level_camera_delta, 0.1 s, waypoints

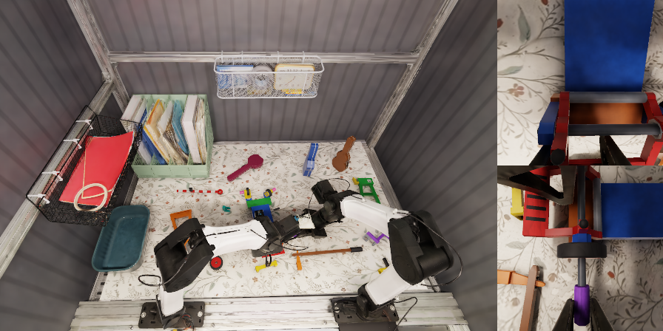R 188 843 355, -53 84 -9, -18 -1 98, 13. L 57 854 309, -1 97 26, 98 -4 19, 35. Camera 894, 0 78 63, 100 0 0

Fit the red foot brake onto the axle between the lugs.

R503500500499501499487 L488494495499500506500
